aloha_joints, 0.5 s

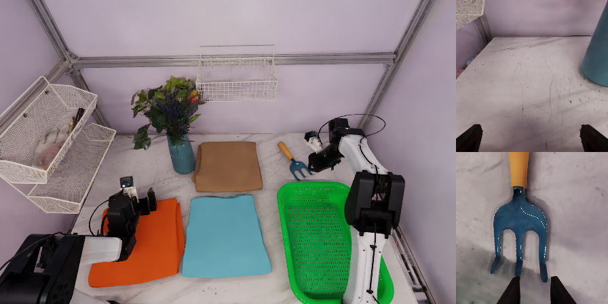R joints -6 135 120 -59 -13 -29, 525 -321 63, 28 19 -94, 43 -90 -6, 26. L joints -1 89 21 49 -11 0, 389 331 90, 92 19 -34, 17 -98 -7, 93. Camera -51 -23 807, 66 4 -75, 2 -100 -3
[-0.023, 1.561, 0.374, 0.847, -0.200, 0.000, 1.00, -0.110, 2.364, 2.094, -1.033, -0.229, -0.508, 0.28]

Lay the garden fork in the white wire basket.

[-0.023, 1.561, 0.374, 0.847, -0.200, 0.000, 1.00, -0.113, 2.382, 2.101, -1.015, -0.188, -0.523, 0.28]
